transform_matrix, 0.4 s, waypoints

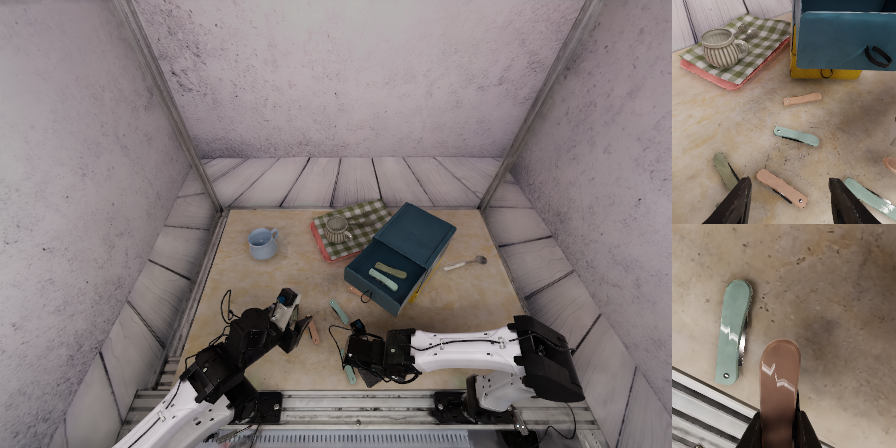R 91 -37 72, 21 12 -97, 51 -86 1, 23. L 181 152 197, 68 -57 -46, -62 -78 4, 48. Camera -129 57 903, 66 0 -75, 0 -100 0
right matrix: 0.837 0.505 0.211 0.091 0.492 -0.863 0.116 -0.037 0.240 0.007 -0.971 0.072; gripper: 0.023
left matrix: 0.383 -0.624 0.681 0.181 -0.260 -0.780 -0.569 0.152 0.886 0.041 -0.461 0.197; gripper: 0.048

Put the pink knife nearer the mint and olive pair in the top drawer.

right matrix: 0.837 0.498 0.224 0.092 0.482 -0.867 0.127 -0.034 0.258 0.001 -0.966 0.080; gripper: 0.000
left matrix: 0.383 -0.628 0.678 0.181 -0.262 -0.777 -0.572 0.151 0.886 0.042 -0.462 0.197; gripper: 0.049
